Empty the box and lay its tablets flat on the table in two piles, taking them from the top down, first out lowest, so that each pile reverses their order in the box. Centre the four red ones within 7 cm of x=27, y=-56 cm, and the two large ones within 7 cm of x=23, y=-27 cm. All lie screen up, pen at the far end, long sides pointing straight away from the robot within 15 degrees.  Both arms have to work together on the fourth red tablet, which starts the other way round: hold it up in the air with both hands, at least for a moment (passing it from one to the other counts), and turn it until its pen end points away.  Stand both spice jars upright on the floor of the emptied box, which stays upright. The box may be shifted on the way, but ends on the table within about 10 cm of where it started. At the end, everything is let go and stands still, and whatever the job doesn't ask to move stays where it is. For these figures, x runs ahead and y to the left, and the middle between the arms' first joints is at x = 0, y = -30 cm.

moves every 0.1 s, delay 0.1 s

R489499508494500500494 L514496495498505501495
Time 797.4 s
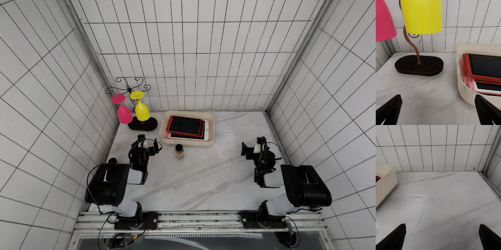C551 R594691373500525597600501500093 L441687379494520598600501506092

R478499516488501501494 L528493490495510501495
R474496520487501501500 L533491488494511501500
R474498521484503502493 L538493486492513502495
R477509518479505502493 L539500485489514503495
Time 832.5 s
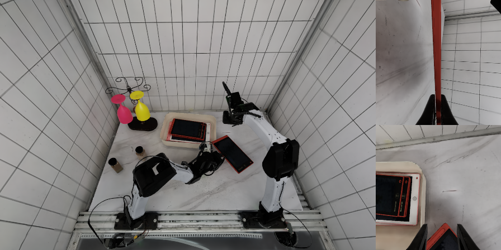C551 R562671400500586550599505491037 L556691353581532549531405511005

L530506481495529504497
L528515481494530505497
L527525481493530507497
L523534481492530508497
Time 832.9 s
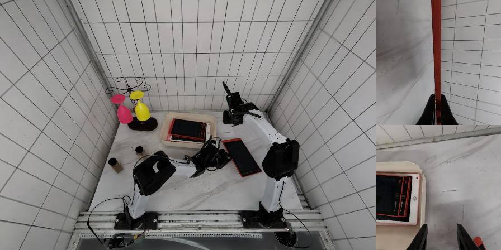C551 R562671400500586550599505491037 L565689349590535526535406505005

L519537482492530508497
L511542485494522506497
L505546489495515504497
L500545492496509502497
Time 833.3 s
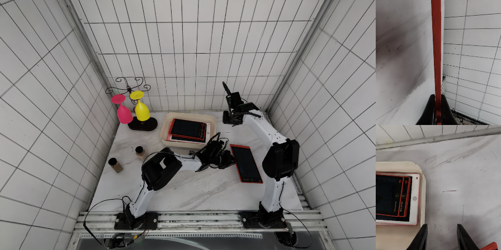C551 R562671400500586550599505491037 L570696346591540506540409502005

L500540496497506501497
L501527499499504499497
L501519500499503498497
L500515501499502498514
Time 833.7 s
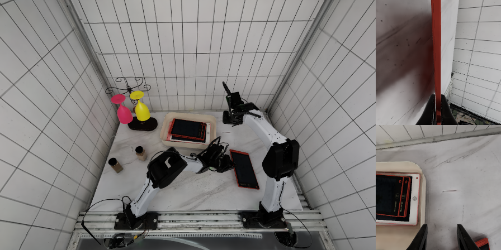C551 R562671400500586550599505491037 L570705344590543501543410502005

L498516501499502500512
L498523500499502503518
L497531499498502507509
L497537499497502509515
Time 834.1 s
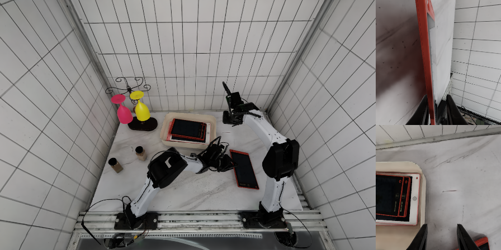C551 R562671400500586550599505491037 L570705344591542502542409500022

L497540500496501511510
L494536501497501509505
L491531501497500507500
L479525501497500505500
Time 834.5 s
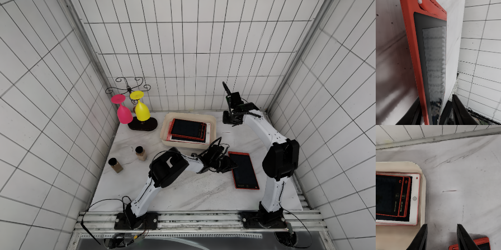C551 R562671400500586550599505491037 L570709344588547501547412500034

L470524500497500505500
L470522500497500504500
L478488502
L483464500
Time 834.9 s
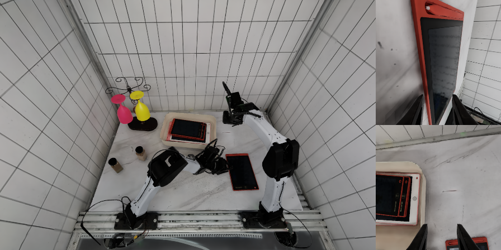C551 R562671400500586550599505491037 L563715344586551501551414501034

L489467498
L492482497497502500500
L493508495495502503500
L492522494493502506500
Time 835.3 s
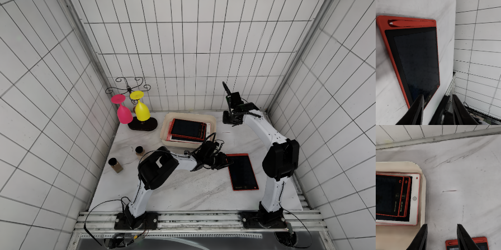C551 R562671400500586550599505491037 L561700345588547504547412497034

L493521495493502505500
L493520496494502504500
L494518497495502504500
L494518497495502504500
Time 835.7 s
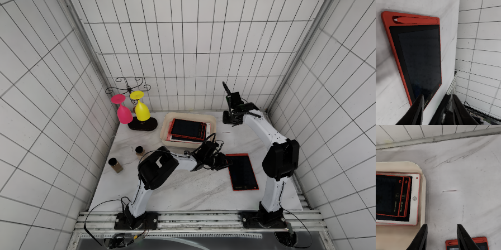C551 R562671400500586550599505491037 L561701345588548502548412498034

L494518497495501504500
L495517497495501503500
L495517497495501503500
L495517498495501503500
L495517498495501503500
L495517498495501503500
L495517497495501503500
L495517498495501503500
L495516498495501503500
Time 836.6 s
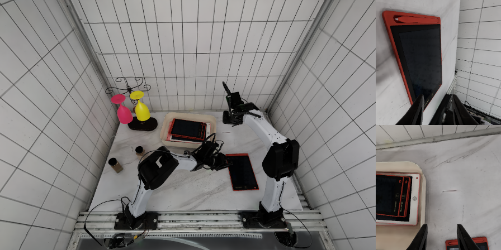C551 R562671400500586550599505491037 L561702345587548502548413499034

L495517497495501503500
L496517497495501503500
L496517497495501503500
L496517497495501503500
L496517497495501503500
L496517497495501503500
L496517497495501503500
L496516498496501503500
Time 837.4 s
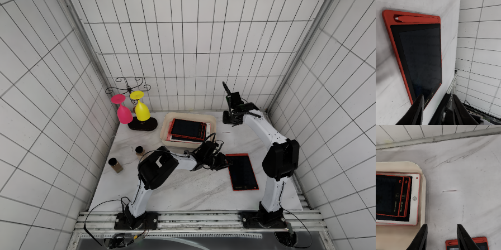C551 R562671400500586550599505491037 L560702345588548501548412499034

L497513498496500503500
L498507498
L499503499
L500502499
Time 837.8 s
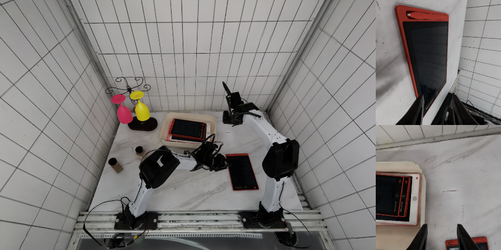C551 R562671400500586550599505491037 L560705344586550499550414501034

L500502499
L490494508501499504500
L481486517503499508500
L475478523505498510500
L473466529508499510500
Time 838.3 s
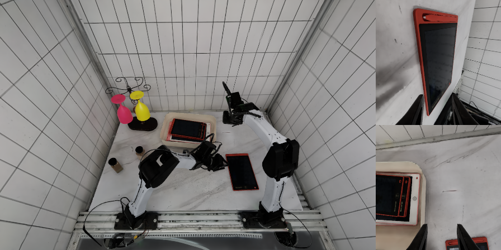C551 R562671400500586550599505491037 L556708346583556499556417504034

L473460530511499509500
L472466529510499510500
L468474528509499512506
L466479528509499514506
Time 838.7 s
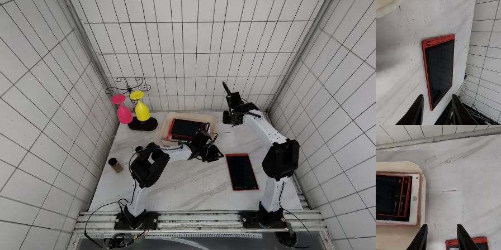C551 R562671400500586550599505491037 L546699357577564505564423499037

L466479527509500514500
L465476527510500514500
L464475528510500513500
L465476527510500513500
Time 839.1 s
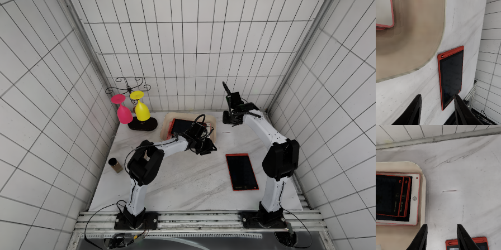C551 R562671400500586550599505491037 L538697365569572508572431497040

L464477528509499513508
L464478528509499514508
L464482527509500514500
R490507503 L463487527508500515500
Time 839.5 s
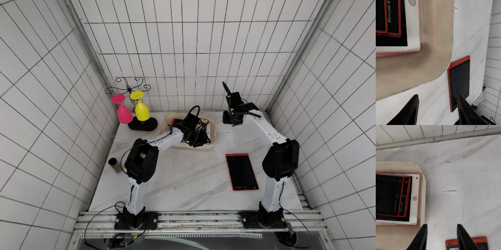C551 R562671400500586550599505491037 L527691375561578515579439493047

R480513506 L462493527507499516500
R475519509501501499500 L463498526506499516500
R468524512 L462501527505499517507
R465528515500502498500 L461501528505499517507
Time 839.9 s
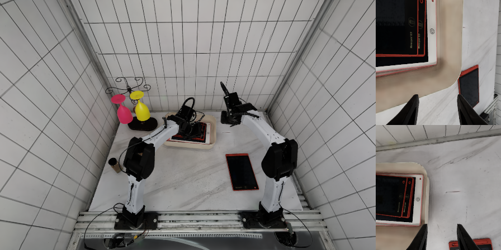C551 R556673400499586552600506492037 L516687386551583523586450490050

R468527516500503498500 L462500528505499517500
R468522517501503498500 L461500527506499517500
R468518517502504498500 L461500527506500517500
R468517517502504498500 L462501526505500516500
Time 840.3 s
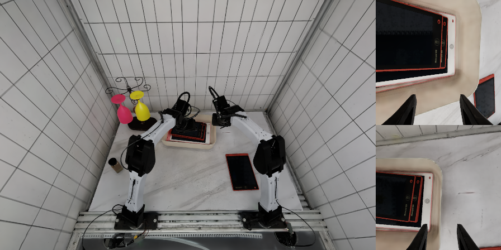C551 R546679404500586552600504492037 L505686396539587528592462489054

R468521515501503497500 L461501528505499516507
R469525513500503497500 L460503528505499517507
R471526511499503497500 L461503527505499516500
R472529510499504496500 L461505527505499517500
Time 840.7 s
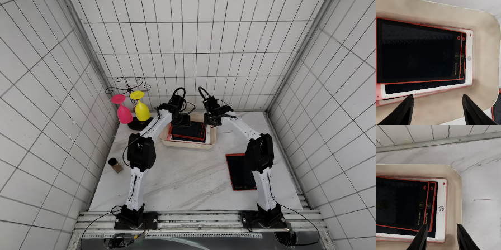C551 R536682408500584554600505492037 L496686404530589533595472488060

R473530509499504496500 L462507526505499516500
R476530507498503496500 L464507525505499516500
R484527504498503496500 L472506518504499513500
R493521501498503496500 L477506515503499512507
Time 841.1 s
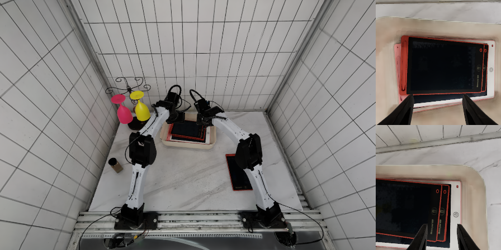C551 R527687411501584555599504491037 L486688413519591538598484489060

R500515499498503496500 L480507512503500510507
R501512500498503497500 L482507513503500509500
R500512500499502497500 L483507512503499509500
R500513500498502497500 L485506512504499508500
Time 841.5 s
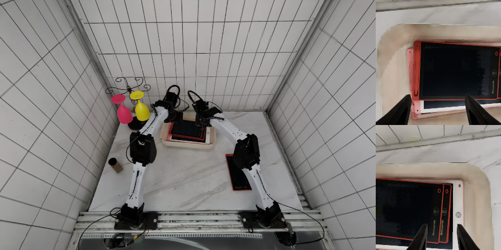C551 R526688411502584554599504490037 L481690416513591539599491488067

R500515500498502497500 L487504511504499507500
R500515499498501497500 L489501511504499506500
R500515500498501497500 L488503511503499506500
R500515500498501497500 L488505511503498506500
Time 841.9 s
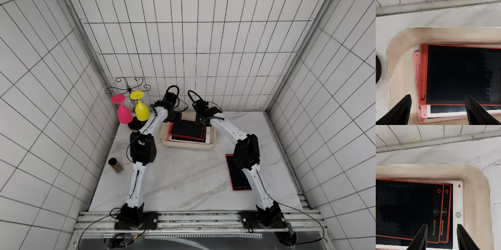C551 R526688411503584555599504490037 L478692418509591541599496488067

R500516500498501497500 L490503510503498505500
R500516500498501497500 L492500508503499504500
R500516500498501497500 L494498507503499504500
R499515500498501497500 L495498507503499503500
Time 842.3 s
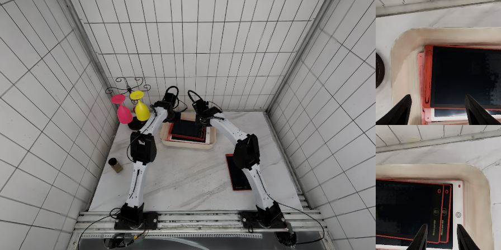C551 R526688411503584555599504490037 L477693419507591541599498488067

R500515500498501497500 L495498506503499503500
R500514500498501497500 L496498506503499503500
R499511500499501498500 L496498505503499503500
R499510500 L495498505502499503500
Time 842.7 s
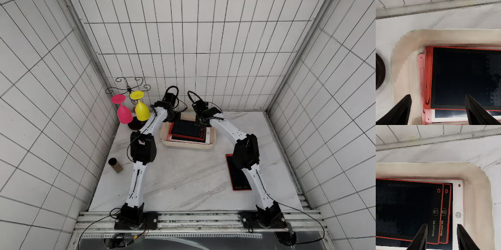C551 R526689411503584554599503489037 L477693420507591542599498488067

R499510500 L496499504502499503500
R499510500 L495499504502499503500
R499510500 L495499504502499503500
R499510500 L495499504502499503500
R499508499 L495499503501499503500
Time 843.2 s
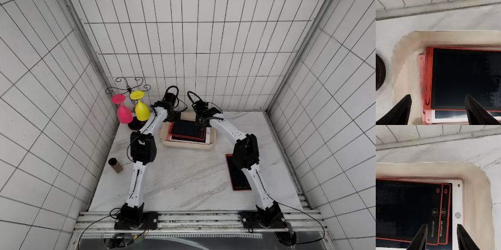C551 R526690411504584554599502489037 L477693420507590542599498488067

R499503500 L495499503501499503500
L496499503501499503500
L497499503
L497499502
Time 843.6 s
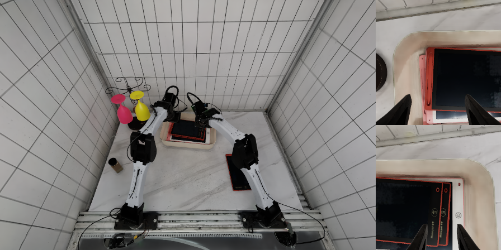C551 R526692411505585553599501489037 L476693420506590543599499488067

L497499502
L497499502
L497499501
L497499501
L497499501
L497499501
L497499501
L497499501
L497499501
L498499501
hold
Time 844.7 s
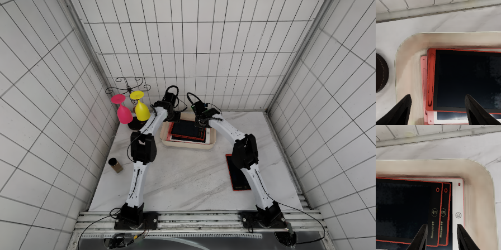C551 R526692411505585553599501489037 L476693421505590543599500489067

hold
hold
hold
hold
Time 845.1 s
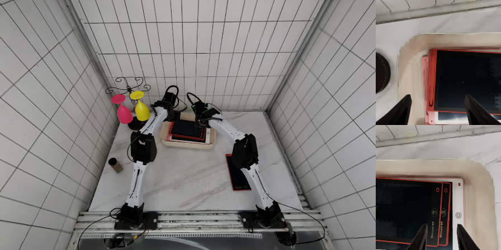C551 R526692411505585553599501489037 L475693421504590543599501489067

hold
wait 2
R498513504498500500500 L499514506499500500500
R497527507497500500500 L497528511497499500500
R497532507496500500500 L496532512497499500500
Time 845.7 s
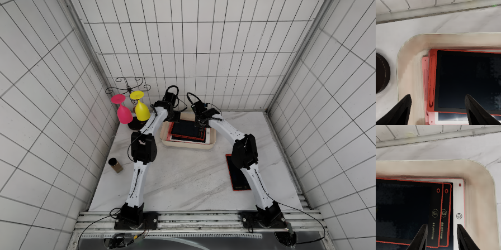C551 R525694413505584553599502489037 L476695423504590543599501489067

R500533503496500500500 L495533507497499500500
R501526502 L496527502
R500521502 L499521502
R501524500 L500523502
